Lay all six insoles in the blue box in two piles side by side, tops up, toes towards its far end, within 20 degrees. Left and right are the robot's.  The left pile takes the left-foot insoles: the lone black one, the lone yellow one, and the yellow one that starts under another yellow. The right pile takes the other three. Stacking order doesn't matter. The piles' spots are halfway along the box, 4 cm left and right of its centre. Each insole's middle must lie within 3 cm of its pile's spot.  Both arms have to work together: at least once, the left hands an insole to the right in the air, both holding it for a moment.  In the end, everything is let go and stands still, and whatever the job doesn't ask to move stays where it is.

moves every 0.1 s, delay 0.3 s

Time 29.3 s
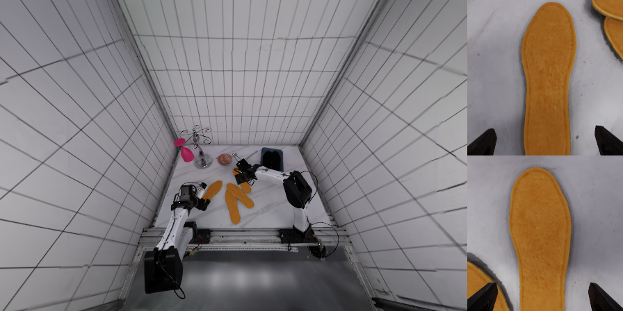C550 R515713372484591538593500537089 L449713334529582550587500450094

R498516498 L500515500
R497522498 L500520501
R496525499 L499519504
R495519500 L499513507
R494514501 L498509509504500500500
R494509502 L498504510505500500500
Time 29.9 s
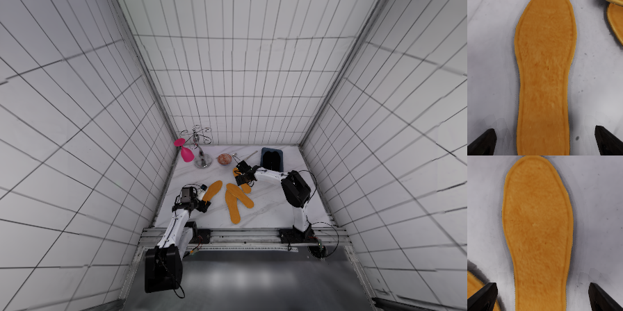C550 R516719372486592537593500537089 L449719333530583548586498450094

R494507501 L498503509504500500500
R495507500 L499502507504500500500
R497510499 L499504505
R498510497 L499503503
R499509496 L500503501
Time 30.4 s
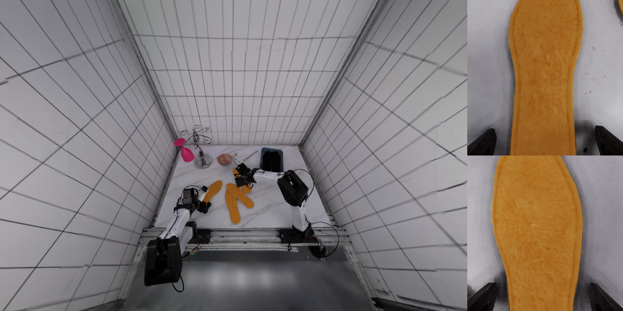C550 R515724372485591538593500536089 L449723334530582549586499450094

R500509495497499499500 L500503499
R500510495497499498500 L499503499
R500510495497499498484 L498503499499500501480
R500510495497499498484 L498503498499500501480
R501509494497499498460 L499503498498500501460
